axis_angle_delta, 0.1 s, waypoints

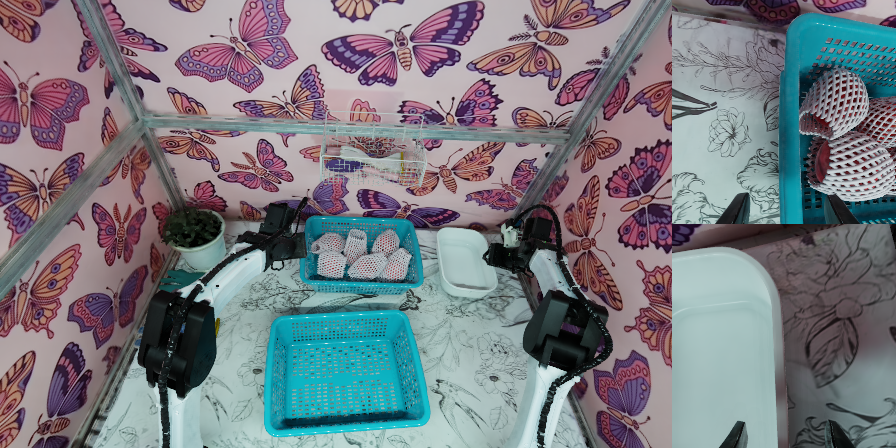R 585 -454 71, 57 10 -82, -11 -98 -19, 43. L 529 149 154, 63 -19 -75, 1 -97 25, 43. Camera -43 31 870, 68 1 -73, 4 -100 3

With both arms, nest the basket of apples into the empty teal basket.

right position: -0.1 4.2 3.7; rotation: 0.97 -0.22 -0.10 0.4; gripper: 4.3
left position: -0.1 0.0 0.0; rotation: -0.56 0.65 -0.51 0.5; gripper: 4.4
